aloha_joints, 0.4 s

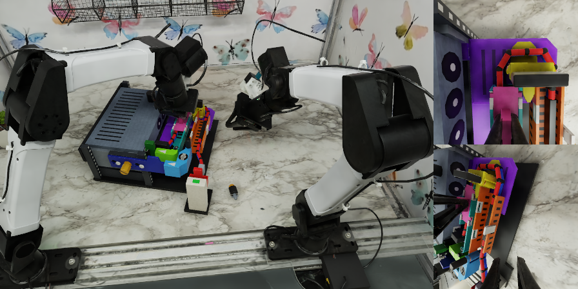R joints 11 75 47 -32 -30 21, 282 -164 135, 32 58 -75, 6 -80 -60, 21. L joints -48 122 106 -57 -11 -32, 348 -33 123, 34 -9 -94, -26 -96 -1, 10. Camera -307 -70 685, 69 -6 -72, -10 -100 -1
[-0.830, 2.131, 1.853, -0.989, -0.193, -0.550, 0.10, 0.183, 1.312, 0.812, -0.567, -0.523, 0.371, 0.22]

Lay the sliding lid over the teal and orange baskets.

[-0.844, 2.108, 1.815, -1.015, -0.181, -0.560, 0.00, 0.183, 1.312, 0.812, -0.567, -0.523, 0.371, 0.22]
